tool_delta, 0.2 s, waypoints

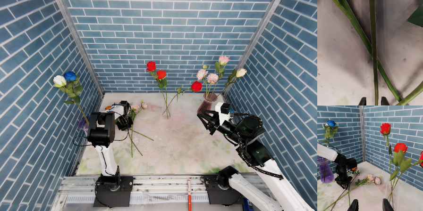R 206 478 362, -75 0 66, 66 0 75, 28. L -223 849 491, 0 100 0, 88 0 48, 17. Camera 876, 1 76 65, 100 -1 0

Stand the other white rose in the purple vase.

R500500500500500500499 L499502510499501500499
